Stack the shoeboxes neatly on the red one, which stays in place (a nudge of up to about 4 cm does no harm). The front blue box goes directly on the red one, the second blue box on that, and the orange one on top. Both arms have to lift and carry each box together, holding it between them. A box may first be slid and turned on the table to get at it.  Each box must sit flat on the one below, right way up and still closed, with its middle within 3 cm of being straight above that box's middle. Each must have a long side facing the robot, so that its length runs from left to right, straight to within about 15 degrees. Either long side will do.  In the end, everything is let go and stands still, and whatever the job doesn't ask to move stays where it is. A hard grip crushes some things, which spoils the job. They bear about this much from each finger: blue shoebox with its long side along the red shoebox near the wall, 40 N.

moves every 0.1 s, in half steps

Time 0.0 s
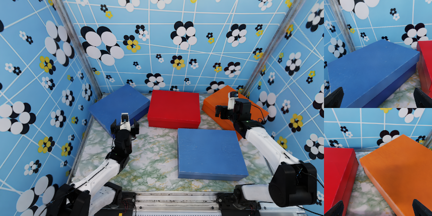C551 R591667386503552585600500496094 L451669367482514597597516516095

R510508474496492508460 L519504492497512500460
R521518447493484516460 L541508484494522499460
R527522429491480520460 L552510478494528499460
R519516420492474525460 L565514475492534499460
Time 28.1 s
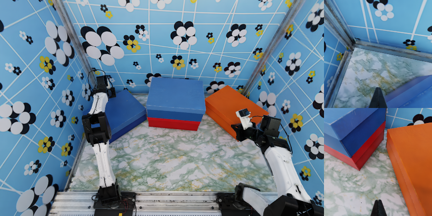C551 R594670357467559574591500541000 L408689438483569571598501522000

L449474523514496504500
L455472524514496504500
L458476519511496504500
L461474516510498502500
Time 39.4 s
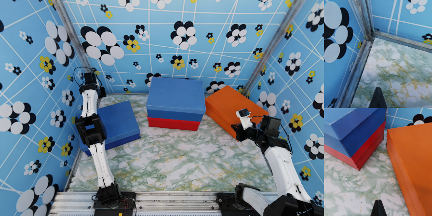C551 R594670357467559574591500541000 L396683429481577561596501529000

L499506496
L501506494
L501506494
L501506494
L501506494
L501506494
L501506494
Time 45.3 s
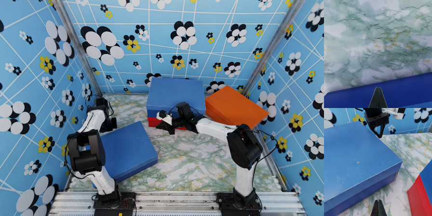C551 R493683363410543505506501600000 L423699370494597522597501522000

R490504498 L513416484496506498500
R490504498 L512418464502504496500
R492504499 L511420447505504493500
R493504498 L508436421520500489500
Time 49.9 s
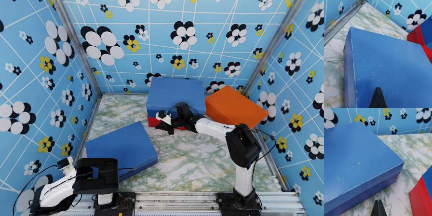C551 R492684363410543503504502600000 L414683312510543590584448516000

L505494503
L504496502
L504498502
L504498502
L504498502
L504498502
L504498502
L504498502
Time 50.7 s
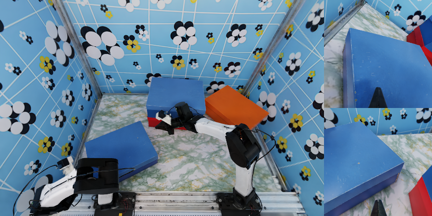C551 R492684363410543503504502600000 L414683313509542590584447516000

hold
hold
hold
hold
R474508490501496507500 L479508481493498501500
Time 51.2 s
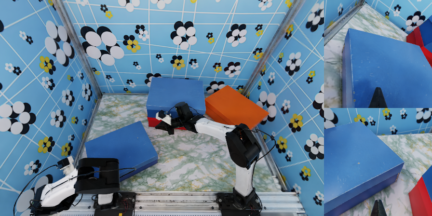C551 R492684363410543503504502600000 L415682313509542590583447516000

R449518482501492514500 L456518461486498501500
R445520480501490517500 L452520457484498503500
R462542485500494513500 L463546468485518507500
R483558496500498510500 L482574481486536509500
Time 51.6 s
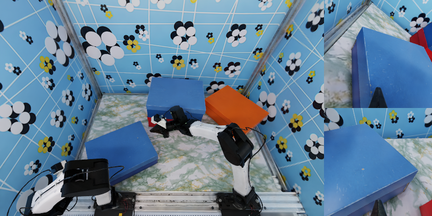C551 R484689360408538498499501600000 L409685308510543590581444518000

R498552501501502507500 L490570488489536509500
R501566502 L492580491490542513500
R502572499 L491586492491546518500
R501558502 L492576494491540515500
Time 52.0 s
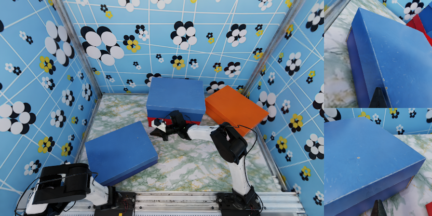C551 R484699360407537498499502600000 L409696309526543587582443504000

R500566497 L487582500493534516500
R499568496 L486584509491528518500
R495570494 L487588519493520514500
R492574491 L486590524492514512500
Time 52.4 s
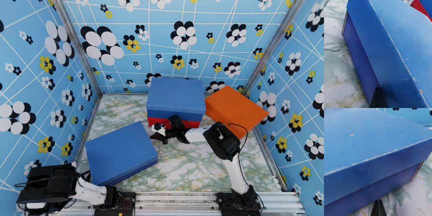C551 R483710360407536498499502600000 L409706311535545582584446493000

R486554486501500502500 L496570524494506508500
R480532482 L505552525495502504500
R477508475504496505500 L514530517495500497500
R477496472502494506500 L523516509494502489500
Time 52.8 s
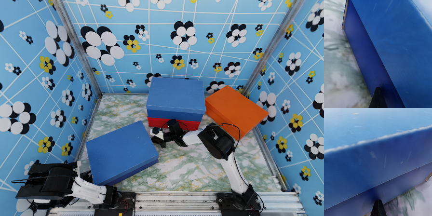C551 R481715358407536497497502600000 L409713314535547581585449493000

R479496468501492504500 L531508506495504484500
R476494461499488506500 L537504504495506481500
R473492458501486507500 L542502504494508479500
R471490452501484507500 L547500503494508477500
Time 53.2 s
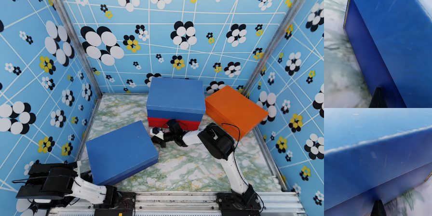C551 R481715358407536497497501600000 L409713315534546582585448494000

R467488447501484507500 L552498504493510475500
R465488441499482508500 L557498503494510474500
R461486436500480510500 L559496503493510472500
R461486436500478510500 L558496502493510472500
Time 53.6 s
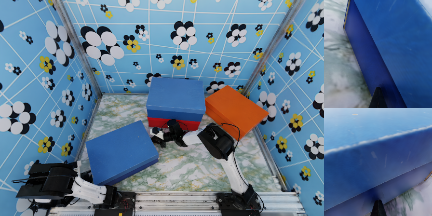C551 R480715358407536498498501600000 L409713315534546582585448494000

R462484435500478510500 L558496502493510472500
R462486435499478508500 L558496502493512472500
R462484435499478508500 L558496502493512472500
R461486434499478508500 L558496502493512472500
R461486434499478508500 L558496502493512472500
R462486435499478508500 L558496502492510471500
R462486435499478508500 L558496502492512471500
R461486434499478508500 L558496502493512472500
R477450434507490512500 L566468508492518471500
R491416432513502515500 L574438514492522468500
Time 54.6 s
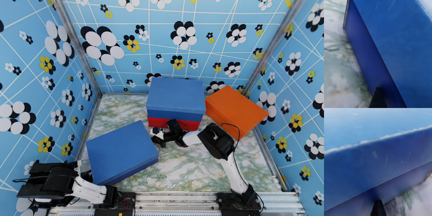C551 R481715358407536500501500600000 L410712316535547581586450492000

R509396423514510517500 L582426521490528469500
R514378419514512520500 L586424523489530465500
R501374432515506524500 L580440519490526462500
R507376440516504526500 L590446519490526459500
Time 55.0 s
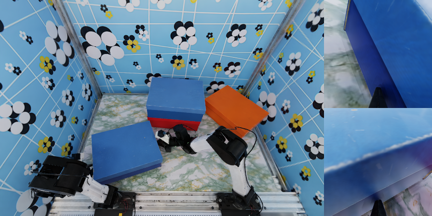C551 R490710352409540514515501599000 L413705320543549576586453482000

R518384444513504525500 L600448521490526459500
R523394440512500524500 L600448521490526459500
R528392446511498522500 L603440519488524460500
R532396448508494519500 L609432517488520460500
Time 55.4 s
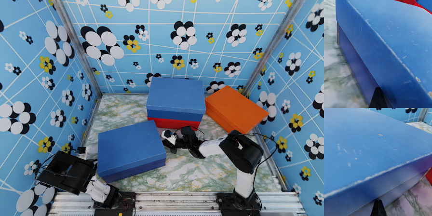C551 R499702349411538524525499597000 L420700325551549570584454471000

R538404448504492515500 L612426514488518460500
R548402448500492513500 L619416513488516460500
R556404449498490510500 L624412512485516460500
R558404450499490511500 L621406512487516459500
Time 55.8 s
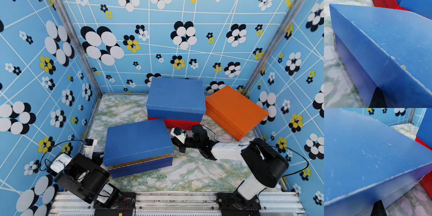C551 R512692348413539530533501594000 L431690329558549565581455462000

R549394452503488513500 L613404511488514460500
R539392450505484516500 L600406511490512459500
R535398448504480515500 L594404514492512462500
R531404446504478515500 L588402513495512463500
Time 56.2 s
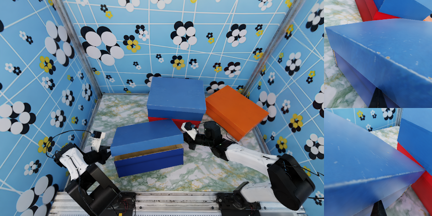C551 R524681348416539537541502591000 L443680332566548558575452455000

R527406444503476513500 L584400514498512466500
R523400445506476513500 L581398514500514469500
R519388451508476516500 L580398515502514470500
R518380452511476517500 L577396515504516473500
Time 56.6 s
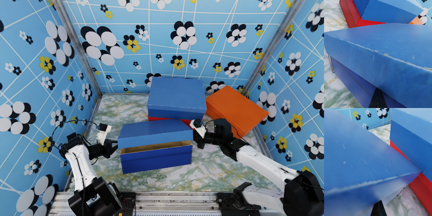C551 R534674347419542540546504589000 L452670334572546552570448451000

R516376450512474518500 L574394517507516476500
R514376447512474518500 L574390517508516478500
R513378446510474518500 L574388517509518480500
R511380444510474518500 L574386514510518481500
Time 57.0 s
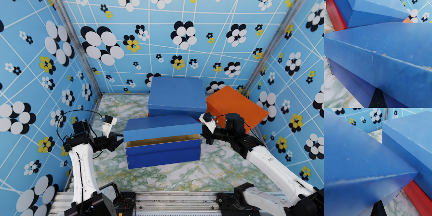C551 R541663348421541545550503586000 L459660336575545548566447447000

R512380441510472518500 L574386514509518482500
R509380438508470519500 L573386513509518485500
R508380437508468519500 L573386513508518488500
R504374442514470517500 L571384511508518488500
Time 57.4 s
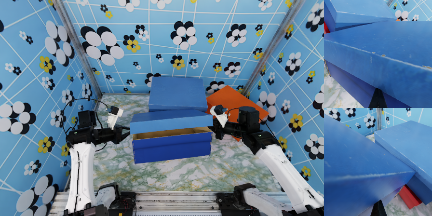C551 R551649349424541550556503583000 L469647337579544543561444444000

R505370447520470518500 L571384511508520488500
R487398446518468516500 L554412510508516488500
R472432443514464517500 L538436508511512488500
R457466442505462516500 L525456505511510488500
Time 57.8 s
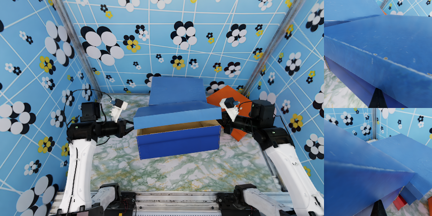C551 R556637349425536555558497581000 L474639338581544539559442444000

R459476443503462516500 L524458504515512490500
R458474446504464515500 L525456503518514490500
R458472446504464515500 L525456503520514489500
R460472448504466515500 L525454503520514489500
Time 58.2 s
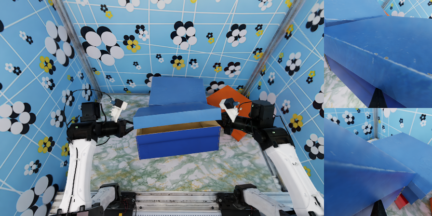C551 R556638349424537554557498582000 L474640339580545540560441446000

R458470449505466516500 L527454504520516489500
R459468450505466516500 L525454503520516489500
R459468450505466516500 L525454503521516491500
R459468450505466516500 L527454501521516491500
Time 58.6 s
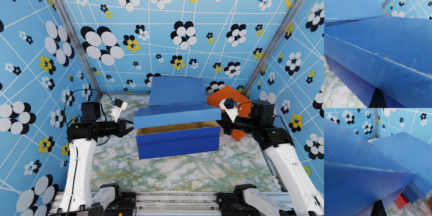C551 R556638348424538553557498582000 L474640339580545539560440447000

R459468450505466516500 L527454501521516491500
R459468450505466516500 L527452501522516489500
R467474431510478515500 L529456494517524486500
R473480413511492514500 L530462486512532480500
R474494395513496513500 L529474494515538480500
R473500398514496514500 L528480500522540479500
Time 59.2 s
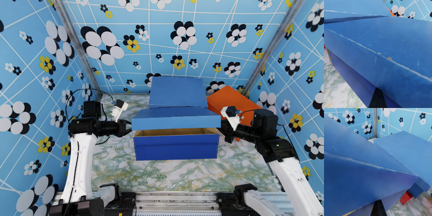C551 R556639341426537556560498580000 L473643339581547534558438447000

R472524422513492513500 L534496503530540480500
R474548443510490512500 L536510506535538479500
R477538469508490509500 L537500501531530477500
R478538479509486508500 L537506504529526476500
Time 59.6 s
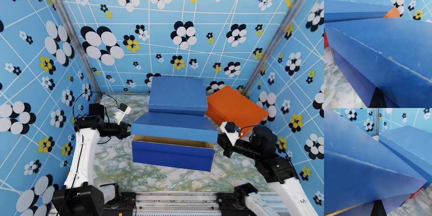C551 R555649330426535558561497579000 L473653341583548527554441440000

R478532482515484509500 L538510505529524476500
R478522482515482509500 L540502501527522476500
R477528485515480506500 L538506500528520477500
R476528489519478505500 L540512501529520479500
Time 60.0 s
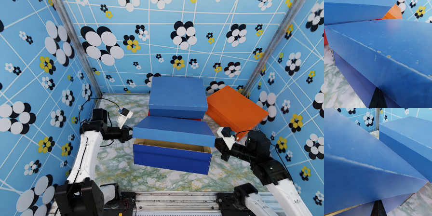C551 R555658329427538557561499579000 L473662342584547527552441438000

R476518489521478506500 L539500497526520478500
R477524488521478504500 L540506495522520477500
R477522491525476505500 L542512497522520477500
R478532492527476504500 L542530491519520476500
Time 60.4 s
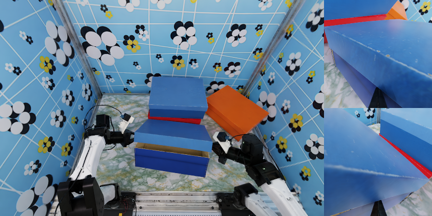C551 R555671330428542555559497580000 L473674342584546528552443436000

R480538491525476505500 L544532490518520478500
R476528489528474508500 L542526491518518478500
R471520487529474510500 L541524493518518478500
R469494487529474513500 L539504497517518476500
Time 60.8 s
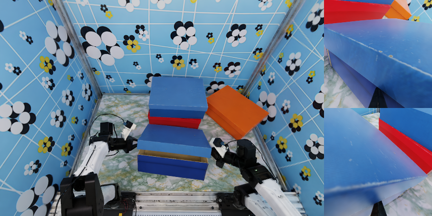C551 R557684330430546554559494581000 L474685340585545528551444435000

R465486485528476516500 L537502495514518479500
R466486484527476517500 L536502491511518478500
R466488481524476517500 L537506485509518480500
R469488478521476516500 L534504482506518479500
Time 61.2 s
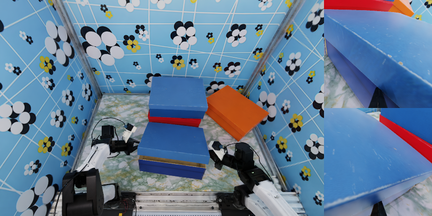C551 R557690329429544555558493581000 L475690340585545529551445434000

R471480477520476515500 L532496482506518479500
R472476479520476515500 L530492483504518479500
R471476480518476516500 L532490482504518479500
R471476480518476516500 L530490483504516479500
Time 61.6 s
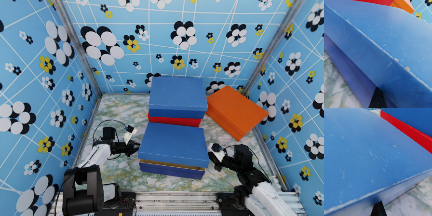C551 R557693329429545555558493581000 L475693339585545527550443435000

R469476478518476516500 L529490482505514481500
R469476478518476516500 L527488483505514481500
R468472480518476516500 L527484486506514479500
R469466481517476517500 L528480490506514479500
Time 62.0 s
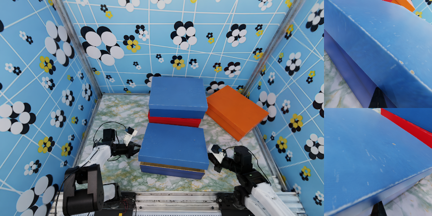C551 R557695328429545555558492581000 L475695338586545526550442436000

R469464481517476517500 L528478490508514481500
R469464481517476517500 L526478491508514481500
R469464481517476517500 L525478490506514482500
R469464481515476516500 L525478490506514482500
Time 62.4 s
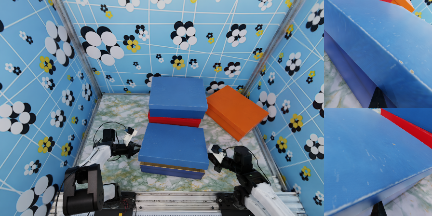C551 R557695328429545555558492581000 L475695338586544526550442435000

R469464481515476516500 L525478490506514482500
R469464481515476516500 L526476491506514482500
R469464481515476516500 L526476491506514482500
R469464481515476516500 L526476491506514482500
R469464481515476516500 L526476491506514482500
R469464481515476516500 L526476491506514482500
R469464481515476516500 L526476491506514482500
R485480484512482511500 L512488495504510486500
R500496487508488506500 L499500498504506492500
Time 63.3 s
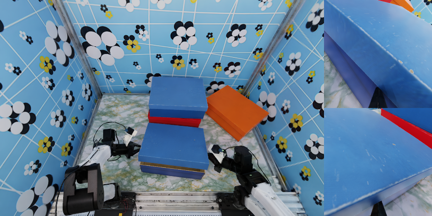C551 R557695328429544555558492581000 L475695338586544526549442435000

R510508490499496506500 L488514505503502495500
R519524495493504504500 L477526513504496502500
R520532499481510505500 L471536531509490505500
R521538504469516507500 L471544544515484509500
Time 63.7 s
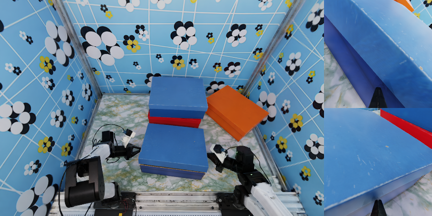C551 R559696328428544554558497581000 L473700337587542526548438438000

R517536504460518512500 L473550558520482509500
R514526504460520517500 L473548568524478511500
R511512507471516516500 L473536568524480511500
R509502511471518516500 L478516559523486512500
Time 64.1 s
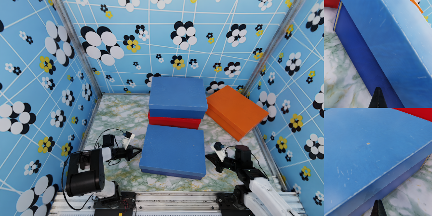C551 R561702328430551549564516575000 L471707340585542532553439440000

R509502514468520518500 L481500549522490511500
R510504515462522520500 L485498541518492509500
R513508515458524521500 L485500533512494508500
R511506517458524521500 L487502529511494507500
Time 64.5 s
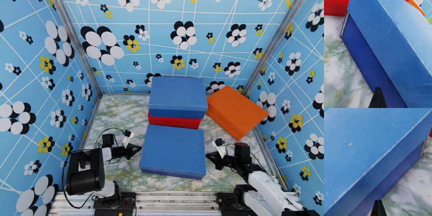C551 R562704330430555545569536563000 L471707343584541535554442439000

R510504515459524523500 L487502526509494508500
R510506512461524522500 L487502526509494508500
R510508510461522522500 L489502524509494508500
R508502509470518517500 L489502524509494508500
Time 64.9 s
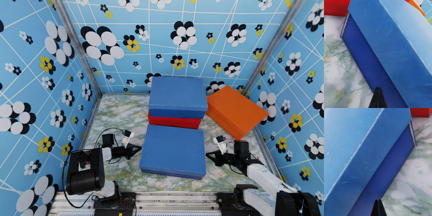C551 R564706332429558541571553547000 L471707343584541535554442439000

R506502508470518517500 L489502524509494508500
R507504505470518517500 L488502523509496508500
R507506505471516516500 L488502523509496508500
R507502502480512511500 L488502523509496508500
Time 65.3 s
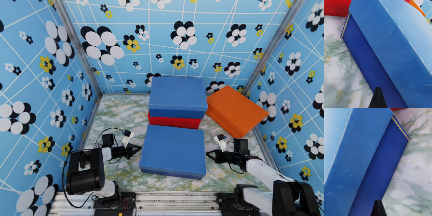C551 R564708334428559537569565531000 L470707343584541536554442439000

R504498499489506506500 L488502523510496510500
R503496497495504504500 L488502523510496510500
R503496497 L491502523510496510500
R503498497 L489502522510496510500
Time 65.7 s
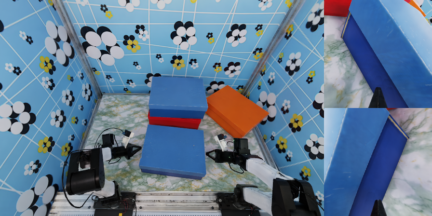C551 R564707334428559537569567529000 L470707343584541536554442439000

R503498497 L489502522510496510500
R504498499 L489502522509496508500
R504498499 L491502523509496508500
R504496499 L491502523510496510500
R504496499 L491502523509496508500
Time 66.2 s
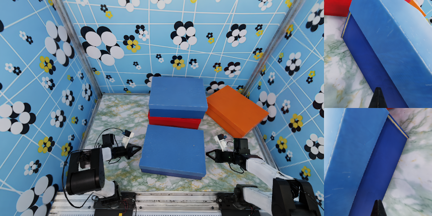C551 R564707334428559536569567528000 L470707343584541536554442439000

R504496499 L489502522509496508500
R503498497 L491502523509496508500
R503498497 L491502523509496508500
R503498497 L489502522509496508500
R503498497 L491502523509496508500
R503498497 L491502523509496508500
R503498497 L489502522509496508500
R503498497 L491502523509496508500
L491502523509496508500
L491502523509496508500
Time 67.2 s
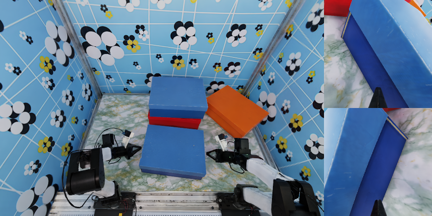C551 R565707334428558537569567528000 L470707343584541536554442439000

L489502522509496508500
L491502523509496508500
L491502520509496508500
L491500520511496507500
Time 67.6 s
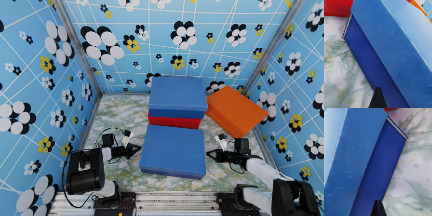C551 R565707334428558537569567527000 L470707344583542536555443439000

L492500519508496506500
L492500519508498506500
L493502516507498505500
L493500516507498505500
R488520495 L503520516507498505500
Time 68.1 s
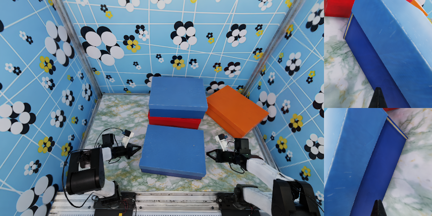C551 R565707334428558537569567527000 L470707344583542537555443439000

R478538492 L513538515508498506500
R481538495 L511536514508498506500
R478532505503504497500 L517528517509498505500
R478520518507506496500 L516516526515498506500
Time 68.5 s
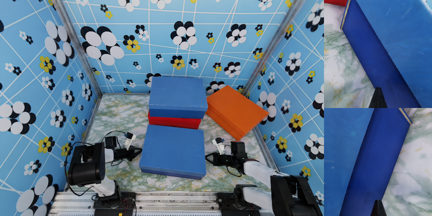C551 R561713331427558535567569526000 L473713343583543535555442440000

R473510517510502500500 L522510518514502501500
R476502517508502501500 L523502512510502500500
R482492520510502502500 L517494514513502500500
R484490515510500502500 L514490511512502498500
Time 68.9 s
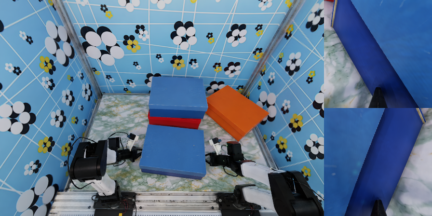C551 R558713331426557535566569528000 L476715342584541534554442439000

R488492510507498505500 L514490507509504498500
R482488507507494505500 L518490500506508495500
R478484505508492506500 L522488495505510493500
R474482503509490508500 L526486491505512491500
